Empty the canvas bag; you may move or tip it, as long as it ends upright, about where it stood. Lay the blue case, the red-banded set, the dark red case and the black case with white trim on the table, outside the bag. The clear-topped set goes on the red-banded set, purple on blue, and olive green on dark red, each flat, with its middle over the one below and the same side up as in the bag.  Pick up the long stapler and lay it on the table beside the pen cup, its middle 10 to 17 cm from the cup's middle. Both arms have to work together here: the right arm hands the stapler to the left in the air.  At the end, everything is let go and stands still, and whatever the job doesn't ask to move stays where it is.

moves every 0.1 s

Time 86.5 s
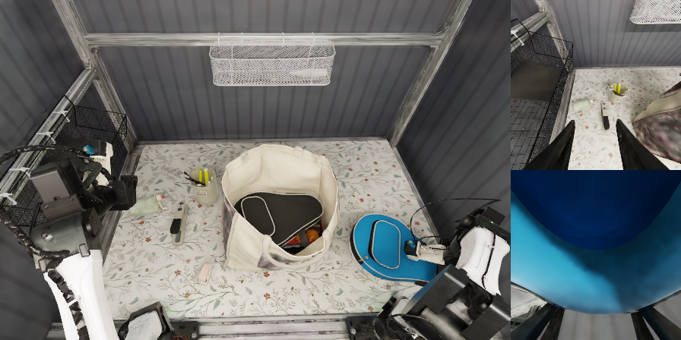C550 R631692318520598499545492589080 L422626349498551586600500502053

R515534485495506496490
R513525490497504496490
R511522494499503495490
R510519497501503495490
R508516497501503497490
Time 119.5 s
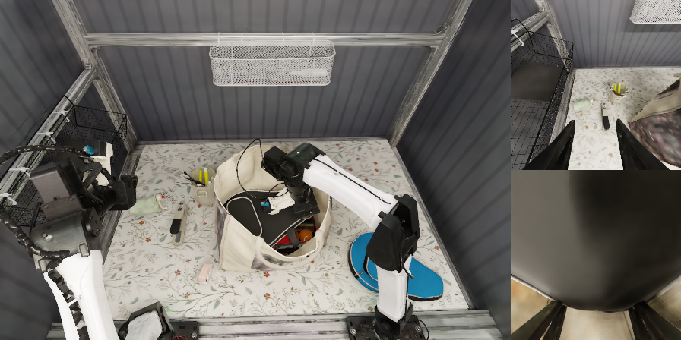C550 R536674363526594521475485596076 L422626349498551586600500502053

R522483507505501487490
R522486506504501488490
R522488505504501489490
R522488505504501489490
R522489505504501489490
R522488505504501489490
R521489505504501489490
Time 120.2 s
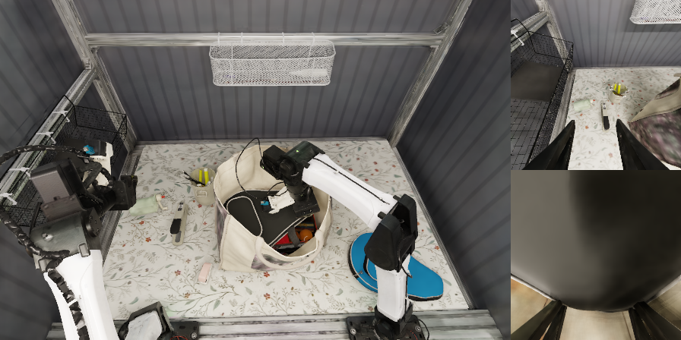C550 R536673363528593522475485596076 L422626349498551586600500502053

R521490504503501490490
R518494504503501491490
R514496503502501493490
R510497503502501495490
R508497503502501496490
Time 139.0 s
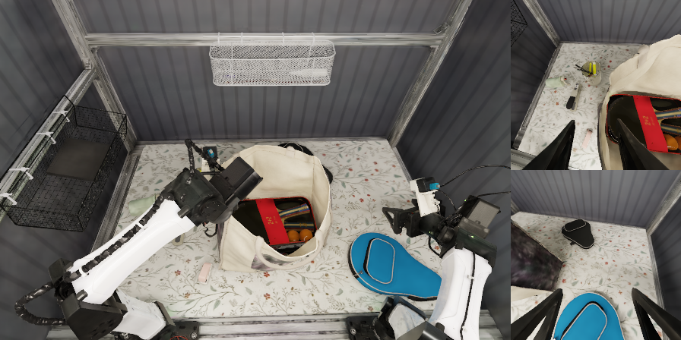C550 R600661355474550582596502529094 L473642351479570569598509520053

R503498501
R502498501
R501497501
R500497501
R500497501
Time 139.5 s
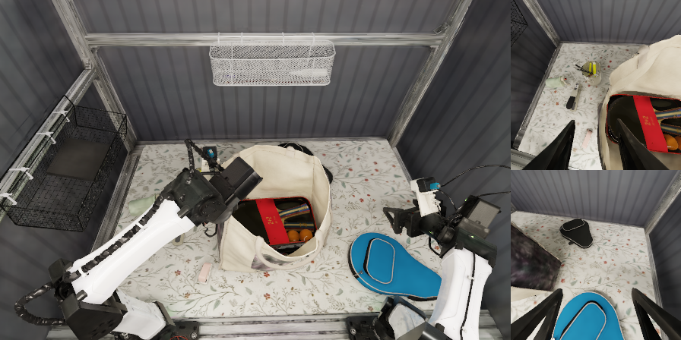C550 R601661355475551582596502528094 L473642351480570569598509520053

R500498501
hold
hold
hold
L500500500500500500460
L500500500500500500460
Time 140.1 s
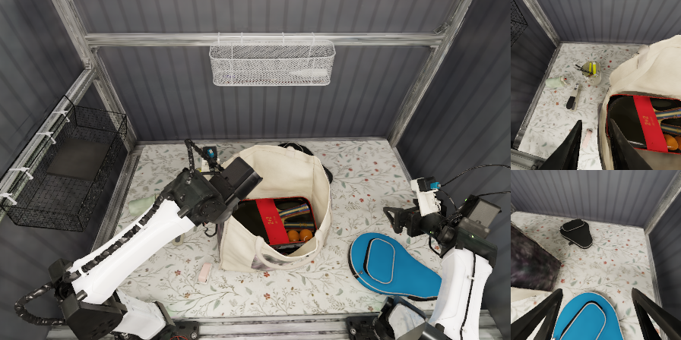C550 R601661355475551582596502528094 L473641352480569569598508520024

L500500500500500500465
L497501498499500502485
L497503497498501503493
L496503497498501503493
L496502497498501503493
L510491499498507507493
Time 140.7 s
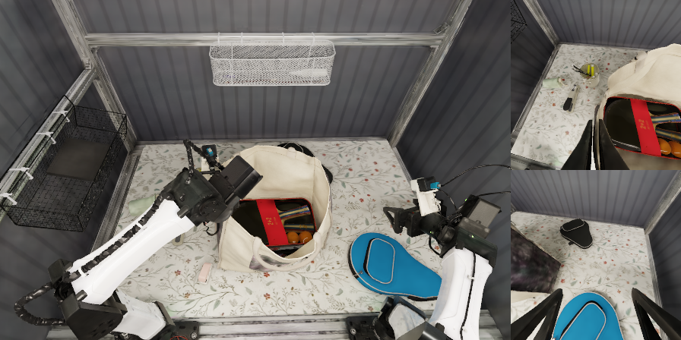C550 R601661355475551582596502528094 L473641352481569570598505521007

L523480502499512512493
L534469504500518516493
L541465504501523518493
L540466503501525519493
L537467502502526519493
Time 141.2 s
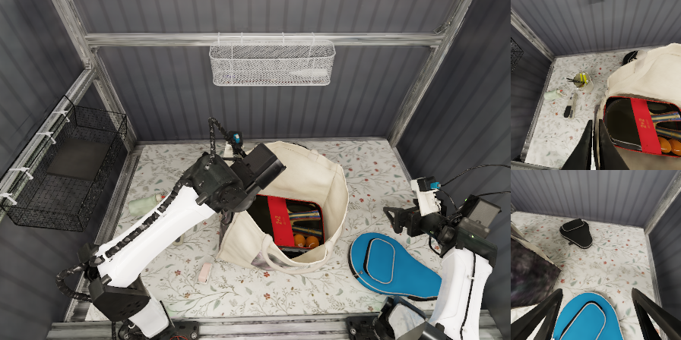C550 R601661355475551582596501528094 L486631355485566574598517505007

L534469502503527520493
L531470503504528521493
L529470503506528521493
L528470503507528522493
L527470503509527523493
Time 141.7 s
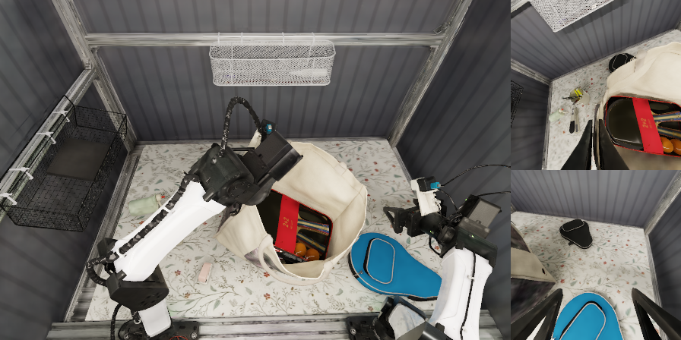C550 R601661355475551583596501528094 L496622356496561579593530481007

L526469504510527523493
L524469505512526524493
L522469507514525525493
L520467508517524525493
L518465510520522525493
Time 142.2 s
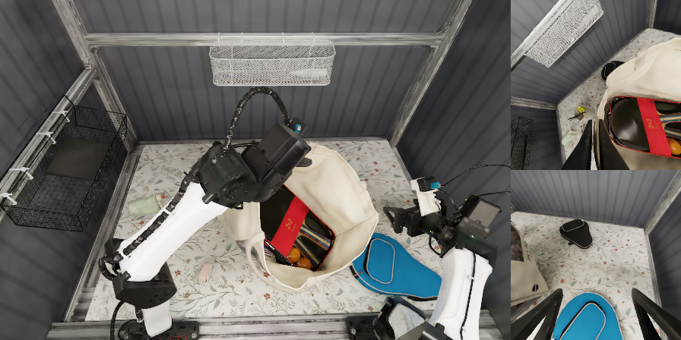C550 R601661355475551583596501528094 L507613356512554583576549457008

L515462512522521524493
L512458514524520523492
L509453517525520521492
L507448520527520519491
L501446527528518516491
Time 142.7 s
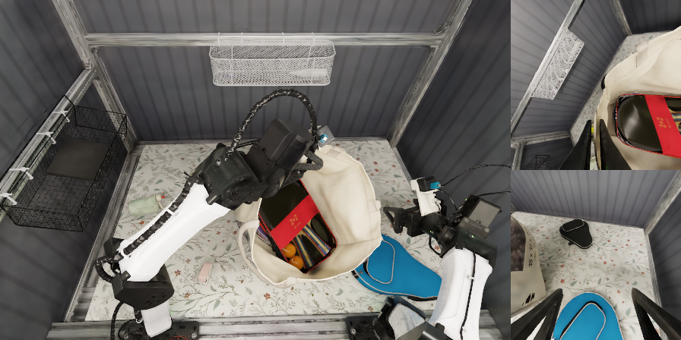C550 R601661355475551583596501528094 L517609359529547583551566445010

L496444535529517514491
L492444542528514510490
L492444543527512507490
L494444538526510503490
L499445534525508500490
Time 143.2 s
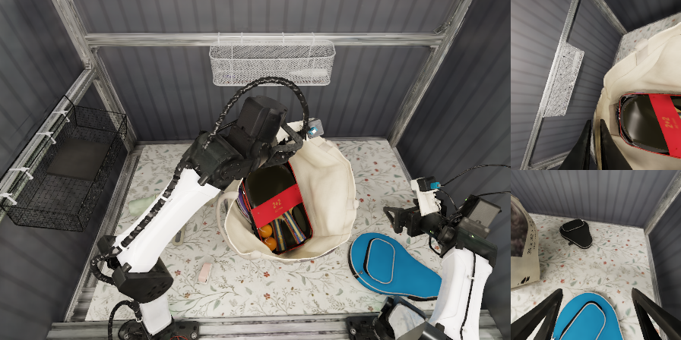C550 R601661355475551583596501528094 L514607371537545581531577444011

L503445529524507497490
L505446527523506494490
L503445526523504493490
L501444527524502493490
L501444526524501493490
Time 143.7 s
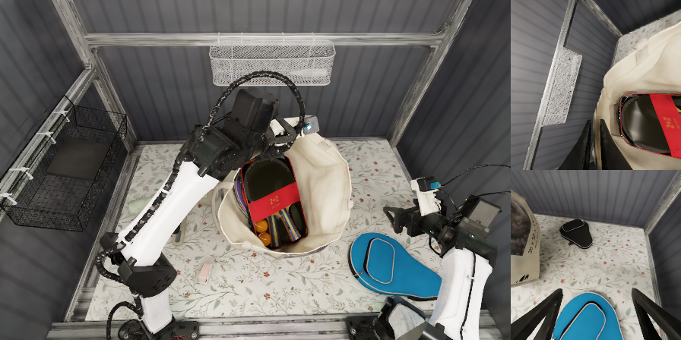C550 R601661355475551583596501528094 L514608374542546578526577441011

L501443527525500493490
L500442528526500494490
L499442529526500494490
L499441528526499493490
L498441525526498493490
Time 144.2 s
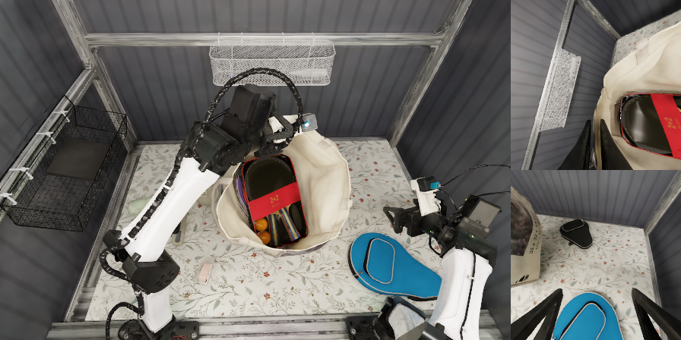C550 R601661355475551583596501528094 L515608376545547576524576440011

L498440523526498493490
L498440523526497493490
L498440523526497493490
L498440522527497493490
L497441521526497493490
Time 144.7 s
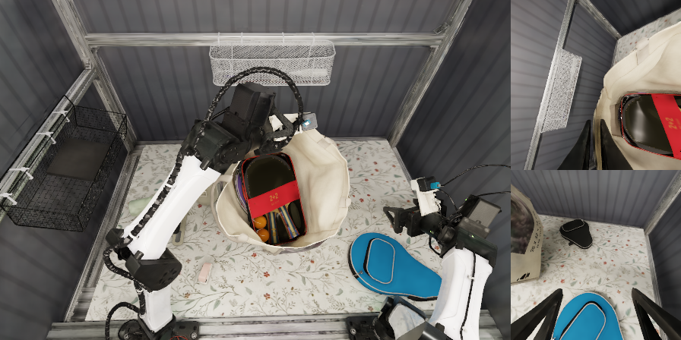C550 R601661355475551583596501528094 L514608378544546577523578441011

L498442518525497492490
L500444515523497491490
L504447510520499488490
L508450506516501486490
L511453502514502483490
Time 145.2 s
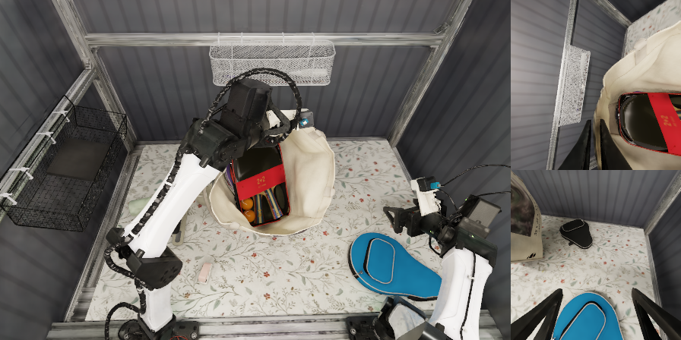C550 R601661355475551583596501528094 L511605383538541583517585450010

L513455500512503482490
L513457498511503481491
L512458498511503482491
L511458499511503482492
L510460499510503484492
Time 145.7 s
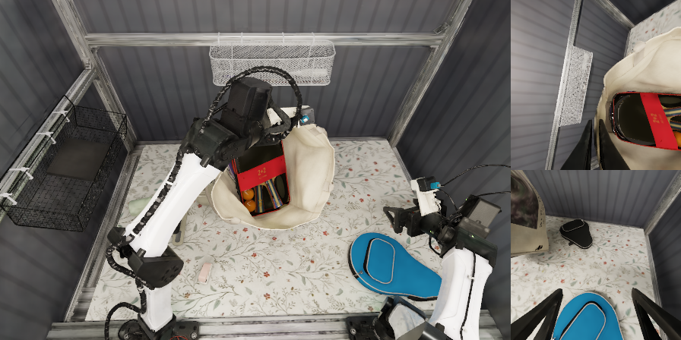C550 R601661355475551583596501528094 L511604383538539584520585451008

L508462500511503486492
L506464500511502488492
L503465501511501490492
L501467501510500491492
L500469501510500492492
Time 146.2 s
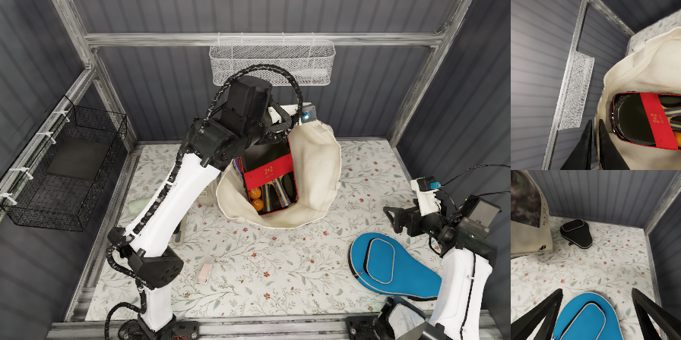C550 R601661355475551583596501528094 L513602383542537583523584451008

L500469501510499492492
L501470501510499492492
L501470502510500492492
L501472503509499492492
L502475505509499493492
L504478506508499493492
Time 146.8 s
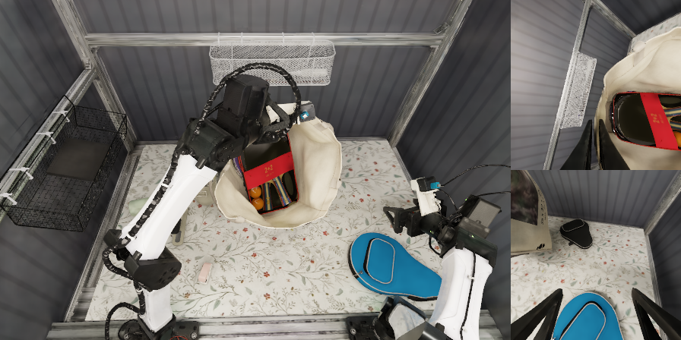C550 R601661355475551583596501528094 L513600382543535583524585452008

L504479507508499493492
L504479507508499493492
L505479507508500493492
L505479506508500493492
L505479506508500493492
L505479506508500493492
L505479506508500493492
L505479506508500493492
L505479506508500492492
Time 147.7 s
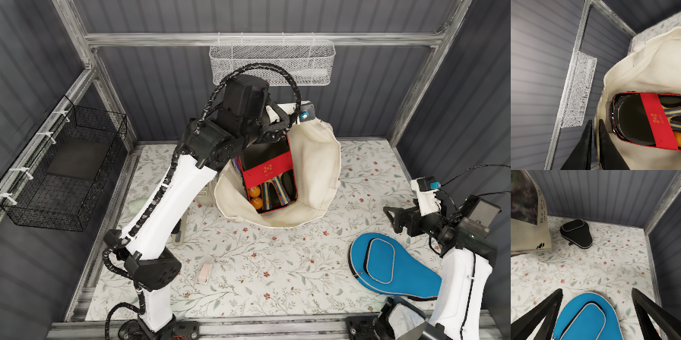C550 R601661355475551583596501528094 L512600382542535584524585453008

L500500500500500500492
L500500500
L499496499
L500492500502500498492
L501488502504500496492
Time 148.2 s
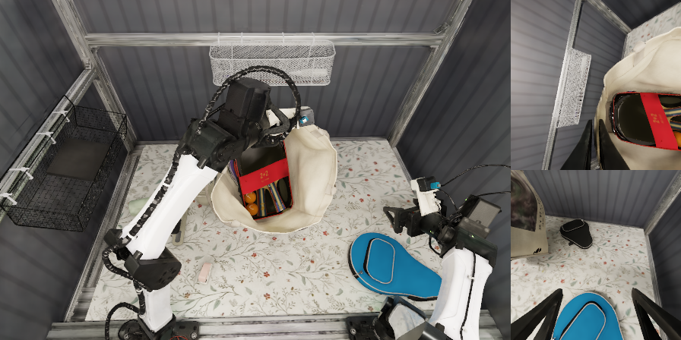C550 R601661355475551583596501528094 L512604381541540582520584449008

L502485502505500496492
L502484503505500495492
L502484503505500495492
L506475513511501492492
L509465522516502489492
L513460533520504487492
L515455543522505486492
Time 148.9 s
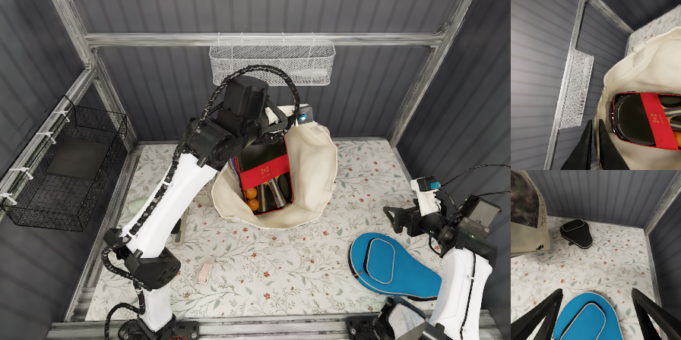C550 R601661355475551583596501528094 L511601384542536583522585452008

L517458547521506488492
L521465549520507491492
L522473542517507493492
L521478532514508494492
L519480519511507494492
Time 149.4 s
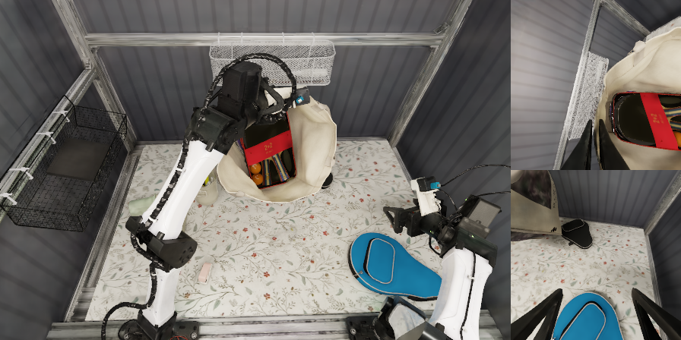C550 R601661355475551583596501528094 L513598398545527585523589460008

L516478510511507493492
L512479504510505494492
L509483502510504494492
L504485498509504495492
L499483493510503494492
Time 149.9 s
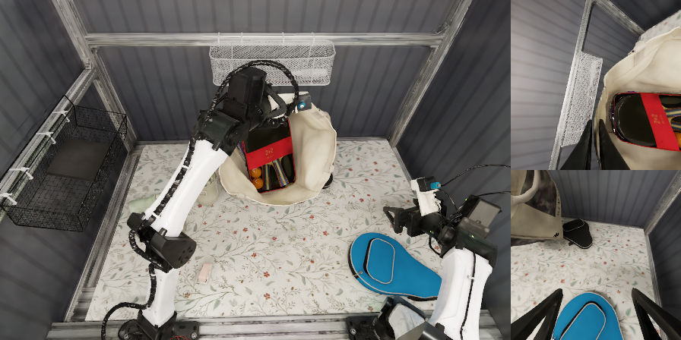C550 R601661355475551583596501528094 L514604399546530584520588458008

L498486491509503495492
L499494492507502496492
L502498495506502498492
L504503497505502499492
L507505495505501500492
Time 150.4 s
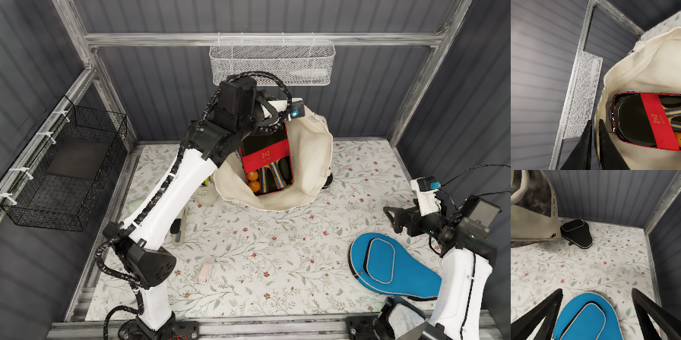C550 R601661355475551583596501528094 L511604394546527584521589460008

L510507491505501500492
L515509483506501501492
L517512477507501502492
L520514472508501502492
L521515469508500502492
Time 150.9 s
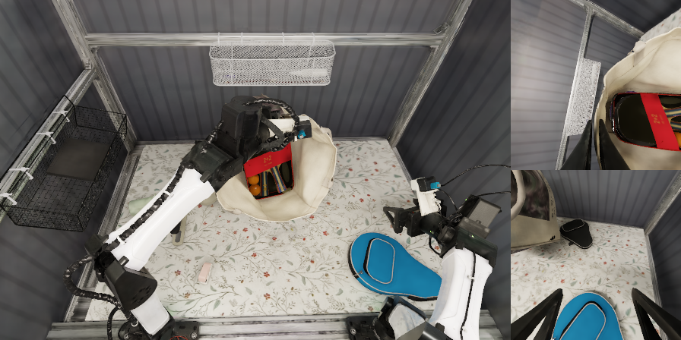C550 R601661355475551583596501528094 L514606383547520586518593468008

L521516468508500501492
L521517469508499501492
L521518469508499501492
L522519469508499501492
L523520469508499501492
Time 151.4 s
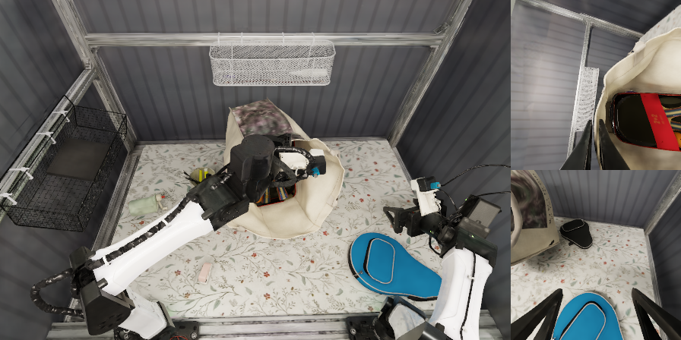C550 R601661355475551583596501528094 L520610367546512588513597480008

L523520468508499501492
L522520471507499500492
L520519474506500500492
L517517482504500500492
L516515488503501499492
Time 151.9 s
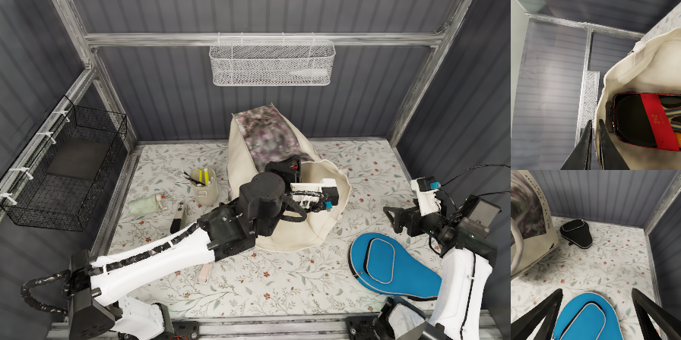C550 R601661355475551583596501528094 L524614355544505590511599489008

L514512494
L514511497
L513511500500503500492
L513511502500504501492
L511511508500504501492
L510510513500504501492
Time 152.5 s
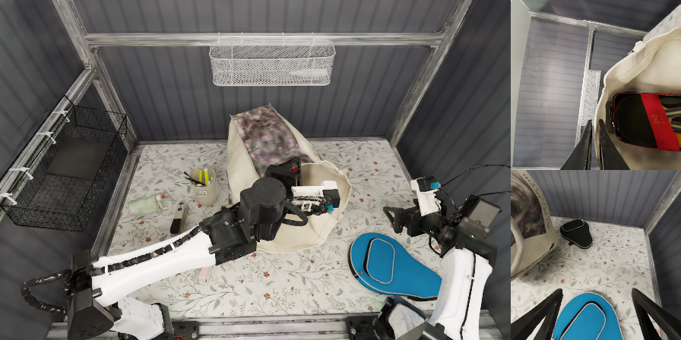C550 R601661355475551583596501528094 L524614354542503591512599491008

L509510519500505501492
L506510525499505501492
L509511519499505502492
L511512518499505503492
L513513517499506504492
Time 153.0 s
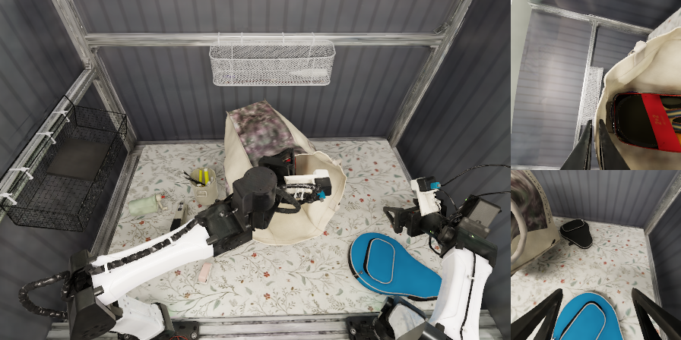C550 R601661355475551583596501528094 L520613361542502591516598491008

L513513519499506504492
L514513516499505504492
L515513515499505505492
L516514514499505505492
L516514516499505505492
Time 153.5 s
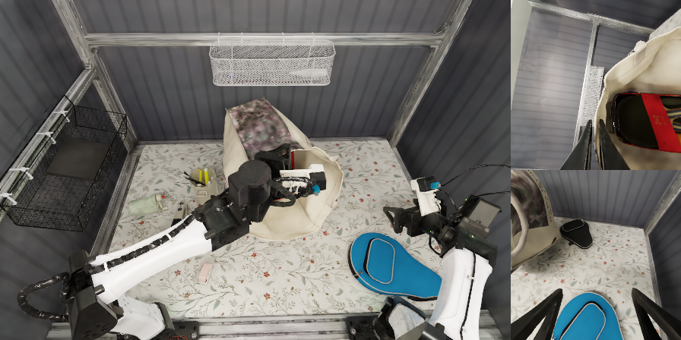C550 R601661355475551583596501528094 L519613364543502590516598491008

L516514517499505505492
L516514517499504505492
L517514517499504505492
L518514515499504505492
L519514513499504505492
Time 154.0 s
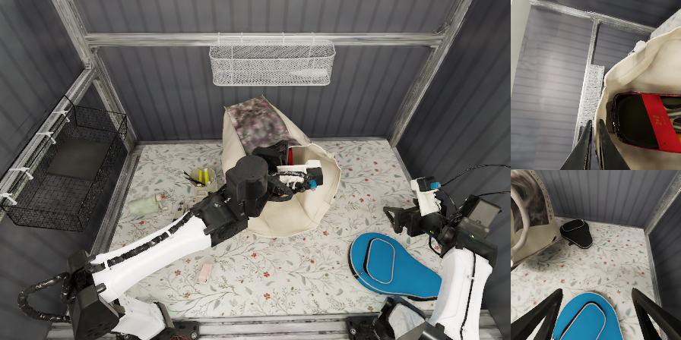C550 R601661355475551583596501528094 L518612366543502590517598490008

L519514511499505505492
L519514511499505505492
L519514510499505505492
L519515510499504505492
L517515509499504505492
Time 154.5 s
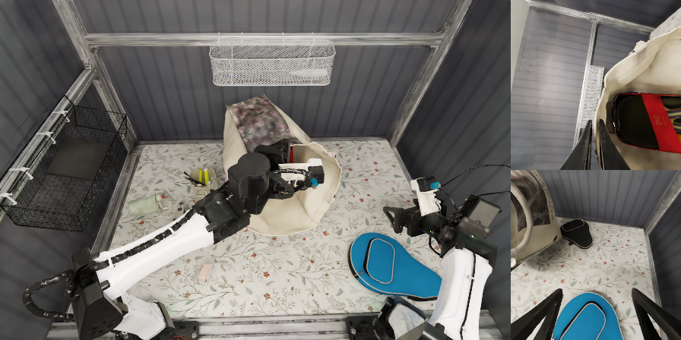C550 R601661355475551583596501528094 L519613368544502590515598490008

L514514506499503504492
L509512504498502502492
L505510503
L502509503
L501509502
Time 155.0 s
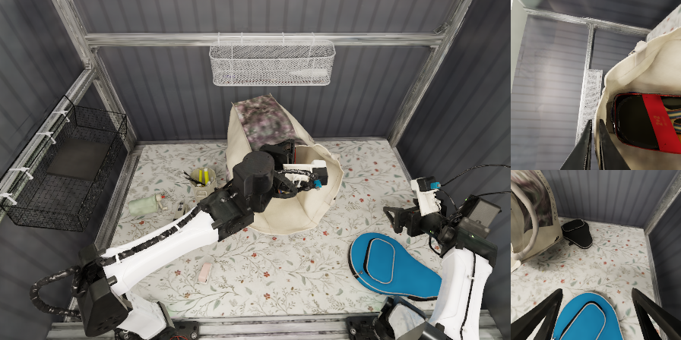C550 R601661355475551583596501528094 L522614369546503589512599491008

L501508502
L501508501
L501509501
L501508501
L501508501
L501508501
L501508501
L501508500
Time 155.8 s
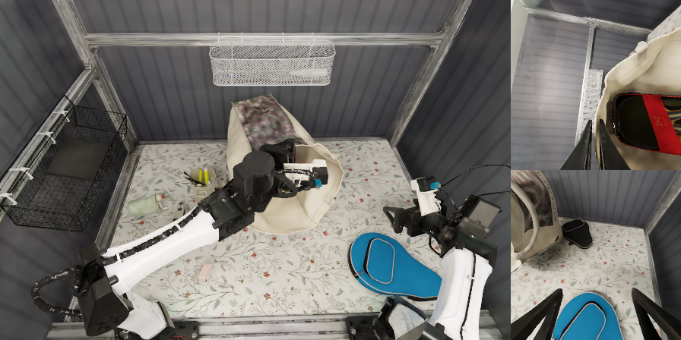C550 R601661355475551583596501528094 L522614369546502589512599491008

L500508500
L500508500
L501508500
L501508500
L501507500
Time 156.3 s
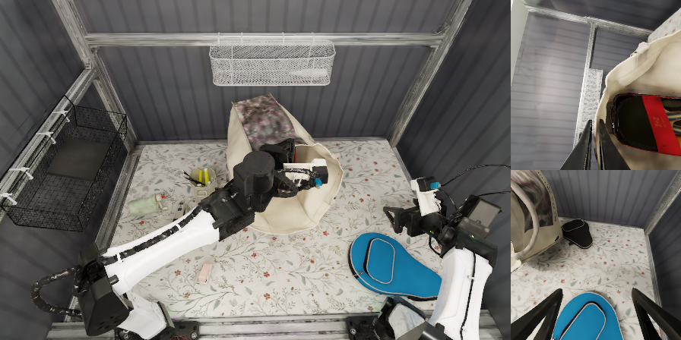C550 R601661355475551583596501528094 L522614369546502589514599490008

R486506499495499499500 L501508498500500502492
R472512498490498498500 L502509496
R474512497490499498500 L502509496
R476515492488503496500 L502509494500500504492
R478518490487506495500 L501509494501500504492
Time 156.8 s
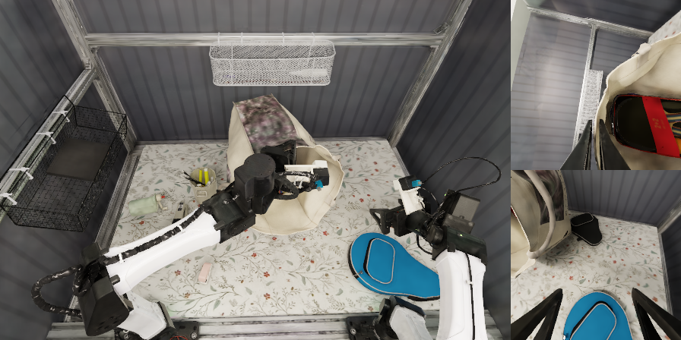C550 R590663355471557577594501535094 L523614368546501589515598491008

R471519488486505493500 L501510493501500504492
R475520486487507491500 L500510492501500505492
R482520486489510490500 L499509492501500505492
R486517487492511489500 L498509492502499505492
R488514490497512489500 L497509492502499505492
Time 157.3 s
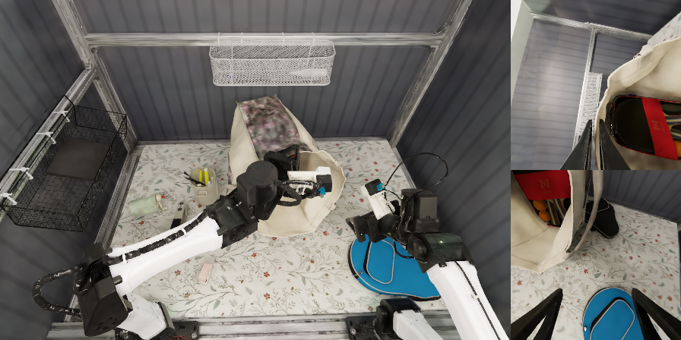C550 R574666350473567569591496540094 L525616366547499588515599492008

R489511493500513489500 L496508492502498505492
R490507495504513490500 L495507493501498505492
R491501499508514491500 L494506494501498505492
R487495502513514493500 L493505495501498505492
R482490505517513496500 L493505495501498505492
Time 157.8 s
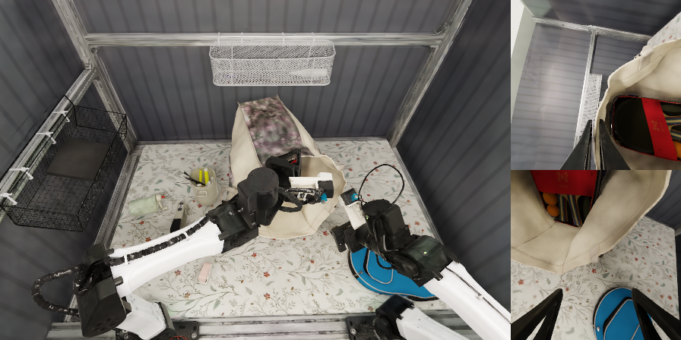C550 R560667345479566572590484541094 L526617364548498588515599494008

R477486508520513500500 L493504496501498505492
R476484511521514503500 L492504497500498505492
R482485512519514504500 L492503498500497505492
R480485512519513506500 L492503498500497505492
R476484512520512508500 L492503498500497505492
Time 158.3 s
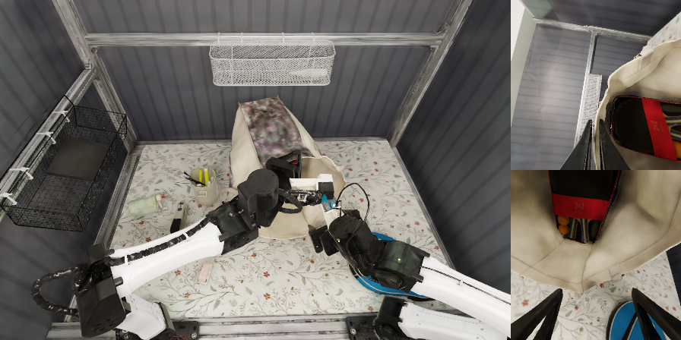C550 R548664345481553582591478535094 L526618363548498588514599495008

R479485510518511508500 L492503498500497505492
R476488512517511509500 L492502499500497505492
R474489513517511510500 L493502501500497504492
R472494516517511510500 L494502501500497504492
R473497518516511511500 L495501502500497504492
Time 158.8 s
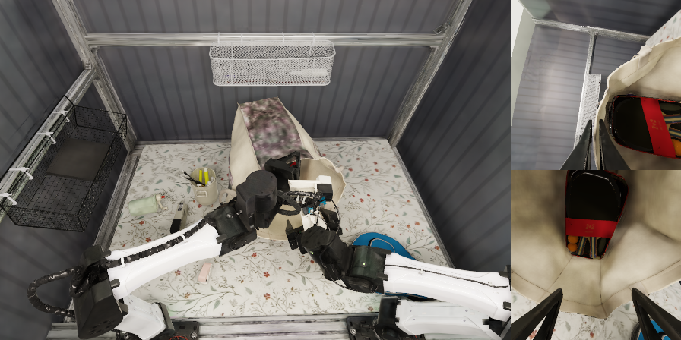C550 R532664349482537591594479527094 L525618362548499587513599494008

R480496523515511511500 L495501502501498503492
R483496526515511511500 L496501503501498503492
R486495530514509510500 L497501503501498502492
R488495534514509509500 L497501503
R488491535513507509500 L498501503
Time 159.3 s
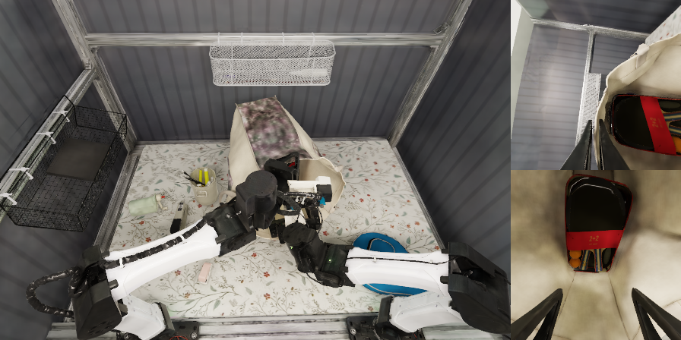C550 R523668359486524596597484518094 L525618362547499588511599495008

R486488532513504508500 L499501502
R486484526512502508500 L499501502
R485479522511500508500
R486479518510500508500
R488482515508500506500
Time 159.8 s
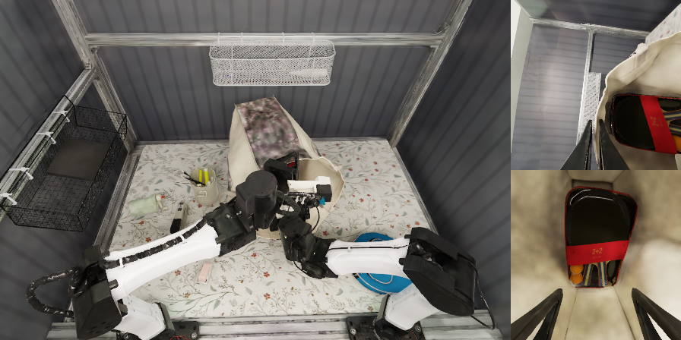C550 R517666367485514598598488517094 L524618363547499588511599495008

R491487512507500505500
R493489510505500504500
R496491509504501503500
R496491509504501503500
R496493509504501502500
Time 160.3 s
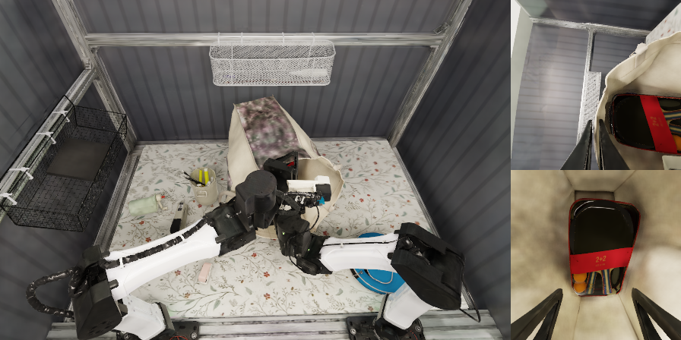C550 R514664370484510598598490517094 L524618363546499589510599495008

R496494509504501502500
R498495507504501502500
R500494505503502502500
R501494504502502502500
R502495504502502501500
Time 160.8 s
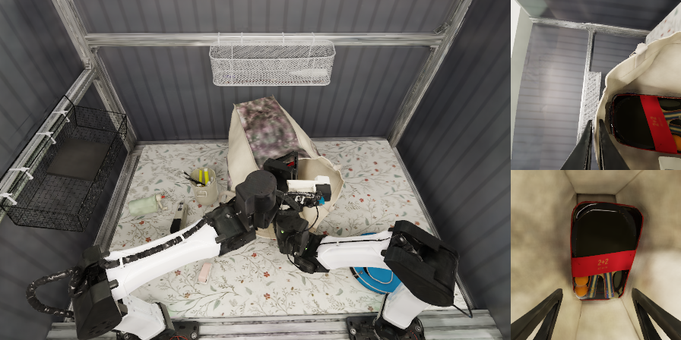C550 R513664372483507598598490518094 L524618363546499589510599495008

R502496503
R503497503
R502498503
R502498502
hold
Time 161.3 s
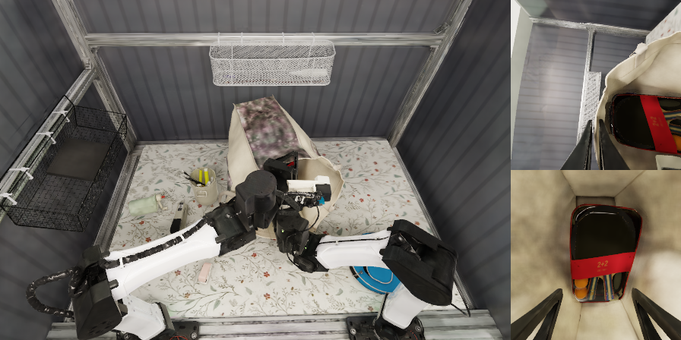C550 R513663372483506598598490518094 L524618363546499589510599495008

hold
hold
hold
R494499513503500500500
R486498526505499500500
R480498535507498500500
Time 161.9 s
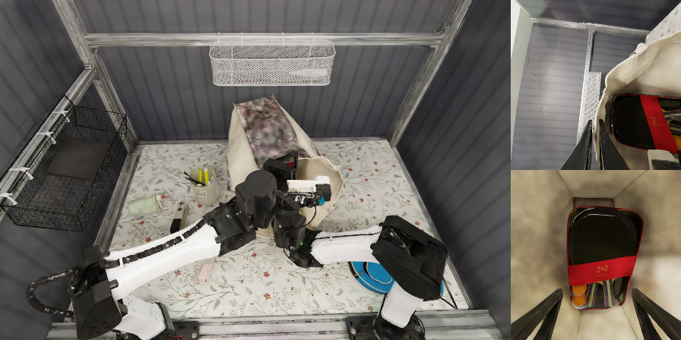C550 R511663378485503599598490515094 L524618363546499589510599496008

R478497535508496500500
R479494527508495500500
R481492521507494500500
R486493512505495500500
R490496506503495500500
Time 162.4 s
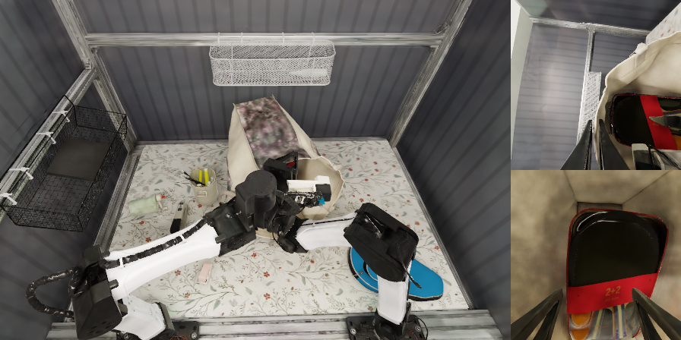C550 R506662388484496599598489516094 L524618363546499589510599496008

R492500505502496500500
R492503506501497500500
R492505510
R492506512501497499500
R492505511501497499500
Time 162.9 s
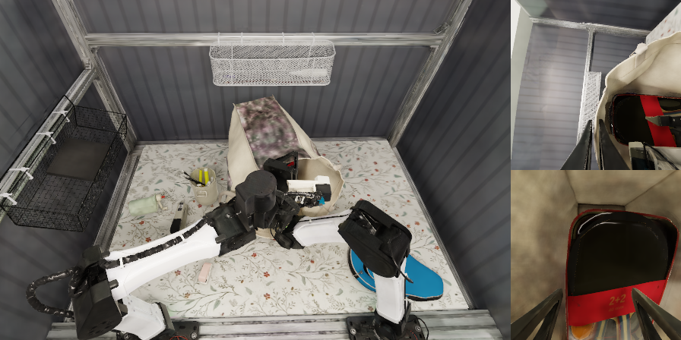C550 R504662392483494598598489516094 L524618363546499589510599496008

R492506509501497499500
R493505505
R494504503501498500500
R497505503501501500500
R500506504501504499500
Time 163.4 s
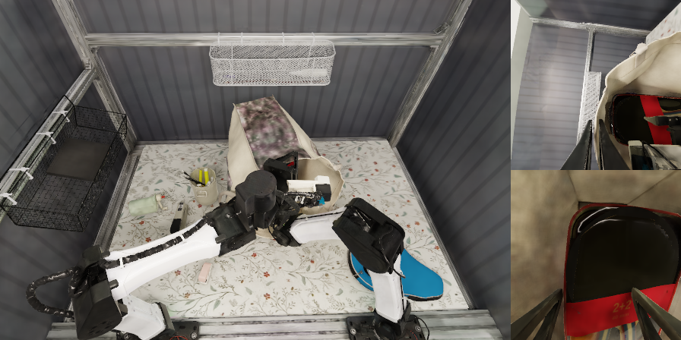C550 R503663395483492598598489516094 L524618363546499589511599496008

R504510504501507500500
R508513504501509500500
R511518504499509501500
R511520503498509502500
R511521502496507503500
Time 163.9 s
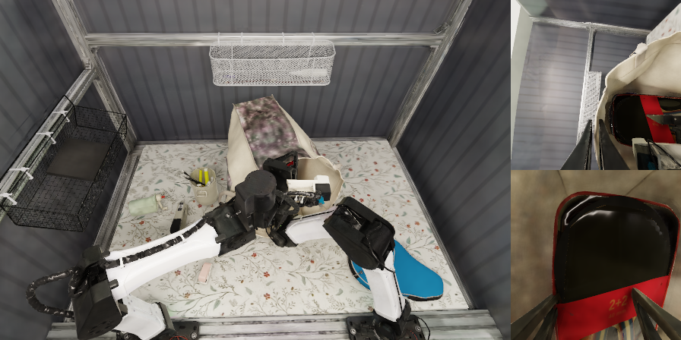C550 R505665396491489599599491508094 L524618363546499589511599496008

R513523502494506504500
R515525502493506504500
R516528502493507503500
R516528502493506502500
R516528501493506500500
